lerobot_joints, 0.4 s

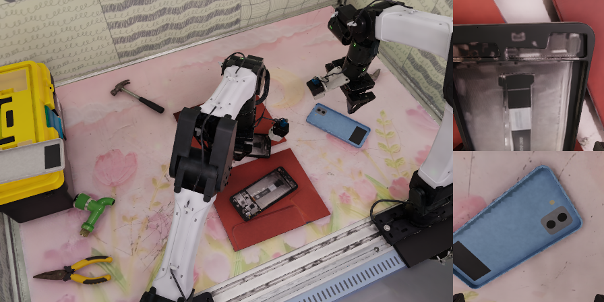R joints 2 104 78 -65 1 -84, 327 -292 88, -1 0 -100, 100 -7 -1, 90. L joints -43 141 122 -76 -1 78, 339 -3 25, -7 5 -100, -86 50 8, 90. Camera -122 236 837, 47 -21 -86, -40 -92 0
{"right_j1.pos": 2.2, "right_j2.pos": 103.6, "right_j3.pos": 78.5, "right_j4.pos": -65.1, "right_j5.pos": 0.5, "right_j6.pos": -83.9, "right_grip.pos": 100, "left_j1.pos": -42.5, "left_j2.pos": 141.0, "left_j3.pos": 122.5, "left_j4.pos": -75.9, "left_j5.pos": -0.6, "left_j6.pos": 77.6, "left_grip.pos": 99}

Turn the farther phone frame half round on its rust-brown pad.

{"right_j1.pos": 2.2, "right_j2.pos": 103.6, "right_j3.pos": 78.5, "right_j4.pos": -65.1, "right_j5.pos": 0.5, "right_j6.pos": -83.9, "right_grip.pos": 100, "left_j1.pos": -42.2, "left_j2.pos": 140.1, "left_j3.pos": 129.9, "left_j4.pos": -80.4, "left_j5.pos": -1.3, "left_j6.pos": 63.8, "left_grip.pos": 100}
